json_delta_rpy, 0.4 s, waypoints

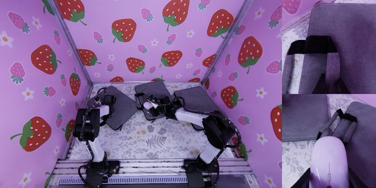R 371 -15 114, 53 53 -66, 71 -70 0, 58. L 404 375 47, 44 52 -73, 75 -66 -2, 19. Camera -123 63 879, 64 0 -77, -1 -100 -1

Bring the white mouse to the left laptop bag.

{"right": {"position": {"x": 0.1, "y": -0.2, "z": 0.0}, "rotation": {"roll": 0.1, "pitch": 0.1, "yaw": -0.2}, "grip": 0.55}, "left": {"position": {"x": 4.0, "y": 0.9, "z": 3.8}, "rotation": {"roll": 0.6, "pitch": -1.0, "yaw": -0.4}, "grip": 0.14}}
